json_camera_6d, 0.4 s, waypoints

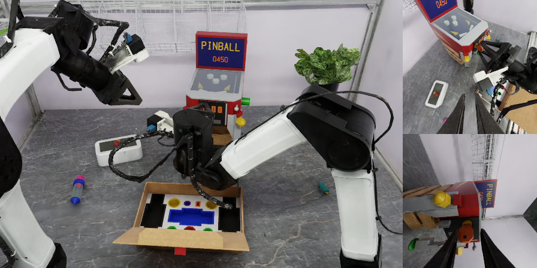R 3 -49 843, 17 -58 80, 9 -80 -60, 40. L -151 -80 771, 61 36 70, 51 50 -70, 15. Camera 678, 0 -81 -58
{"right": {"position": [0.003, -0.049, 0.843], "rotation": [-0.981, -0.172, 0.085, 0.088, -0.798, -0.597], "gripper": 0.040}, "left": {"position": [-0.151, -0.080, 0.771], "rotation": [0.605, -0.787, -0.120, 0.508, 0.498, -0.703], "gripper": 0.015}}

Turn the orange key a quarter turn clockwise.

{"right": {"position": [0.002, -0.050, 0.850], "rotation": [-0.982, -0.170, 0.079, 0.092, -0.801, -0.592], "gripper": 0.039}, "left": {"position": [-0.151, -0.080, 0.772], "rotation": [0.605, -0.787, -0.119, 0.508, 0.497, -0.704], "gripper": 0.015}}
